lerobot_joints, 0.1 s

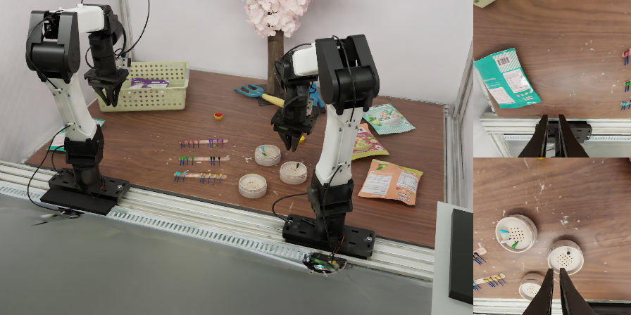R joints 33 84 55 -54 2 39, 231 -164 83, 13 5 -99, -12 -99 -6, 11. L joints 10 75 61 -74 1 11, 212 343 141, 4 0 -100, -1 -100 0, 15. Camera -916 -390 828, 79 26 -56, 31 -95 0
{"right_j1.pos": 32.7, "right_j2.pos": 83.8, "right_j3.pos": 55.5, "right_j4.pos": -53.7, "right_j5.pos": 1.9, "right_j6.pos": 39.1, "right_grip.pos": 12, "left_j1.pos": 10.0, "left_j2.pos": 74.8, "left_j3.pos": 61.5, "left_j4.pos": -73.9, "left_j5.pos": 0.5, "left_j6.pos": 10.7, "left_grip.pos": 16}

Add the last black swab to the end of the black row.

{"right_j1.pos": 30.3, "right_j2.pos": 82.5, "right_j3.pos": 49.6, "right_j4.pos": -48.3, "right_j5.pos": 3.7, "right_j6.pos": 39.0, "right_grip.pos": 12, "left_j1.pos": 10.0, "left_j2.pos": 74.8, "left_j3.pos": 61.5, "left_j4.pos": -73.9, "left_j5.pos": 0.5, "left_j6.pos": 10.7, "left_grip.pos": 17}
